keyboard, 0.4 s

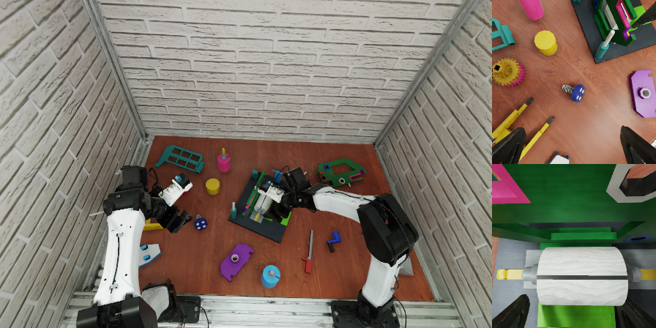R 124 857 459, -55 81 22, 40 3 91, 85. L -184 705 363, 39 82 41, 73 -1 -69, 93. Camera 905, 3 79 61, 100 -4 0

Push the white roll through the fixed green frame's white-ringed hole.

R> a2 f2 w2 x1
